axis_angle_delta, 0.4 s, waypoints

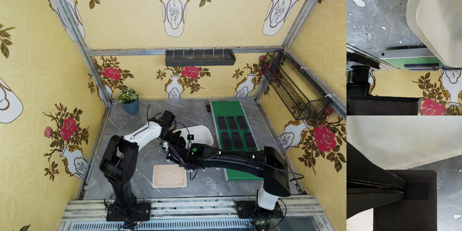R 214 10 129, 49 -5 -87, -8 -100 1, 47. L 264 22 140, -22 -73 -64, 96 -28 -1, 3. Camera -119 85 871, 64 0 -77, -2 -100 -2

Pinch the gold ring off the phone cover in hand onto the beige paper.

right position: 0.4 -4.0 -0.5; rotation: -0.65 0.28 0.70 0.7; gripper: 0.3
left position: 0.1 4.8 1.1; rotation: 0.97 -0.26 -0.02 4.0; gripper: 0.0
